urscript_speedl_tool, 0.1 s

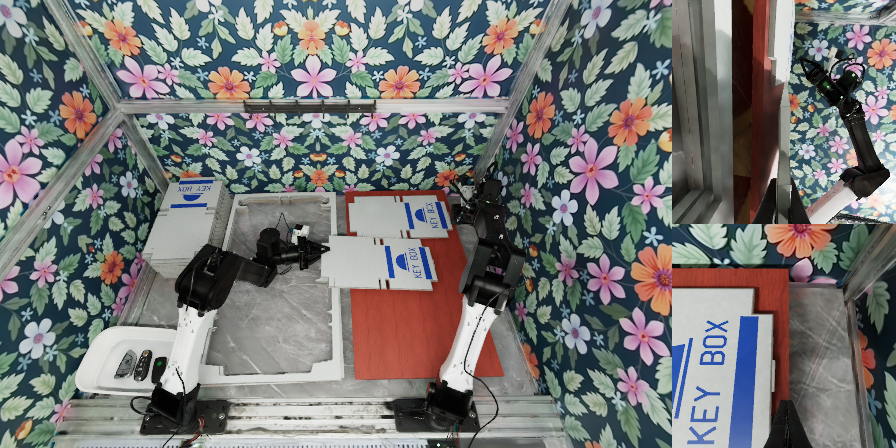R 414 824 691, -2 76 64, 100 1 2, 0. L -33 838 551, 97 10 20, 8 -99 7, 7. Camera 916, 0 79 62, 100 0 0

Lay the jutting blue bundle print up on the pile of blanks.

speedl(in_tool([0.005, 0.000, 0.000, -0.02, 0.02, -0.03]), a=5) # right
rq_move(255) # right
speedl(in_tool([0.000, 0.000, 0.000, -0.05, 0.01, -0.07]), a=5) # left
rq_move(255) # left
